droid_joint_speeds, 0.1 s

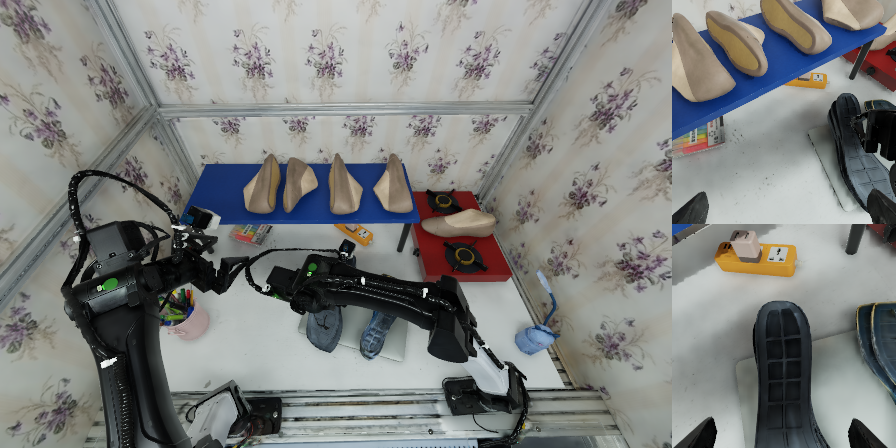R joints 65 131 123 -85 44 105, 275 49 160, 64 -30 -71, -55 -82 -14, 78. L joints 24 62 73 -64 52 44, 261 279 322, 68 -55 -49, -62 -78 2, 95. Camera -74 83 789, 64 -6 -76, -8 -100 1

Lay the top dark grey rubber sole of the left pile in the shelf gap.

[0.00, 0.01, 0.02, -0.02, 0.01, 0.01, 0.18, 0.00, 0.00, 0.00, 0.00, 0.00, 0.00, 0.00]
